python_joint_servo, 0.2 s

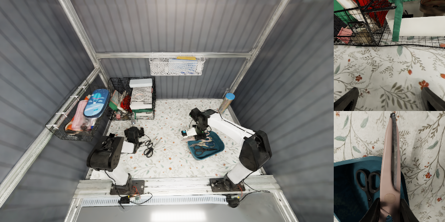R joints 27 100 80 -70 -4 -68, 269 -146 100, -6 7 -100, 99 11 -5, 27. L joints -5 100 25 45 -20 0, 391 322 33, 84 26 -47, 21 -96 -17, 90. Camera -51 59 798, 63 -1 -77, -2 -100 -1
right.servo_j([0.478, 1.751, 1.389, -1.224, -0.074, -1.194])
right.gripper.move(0.027)
left.servo_j([-0.094, 1.738, 0.428, 0.792, -0.353, 0.005])
left.gripper.move(0.090)

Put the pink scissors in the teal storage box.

right.servo_j([0.361, 1.591, 1.254, -1.261, -0.139, -1.758])
right.gripper.move(0.000)
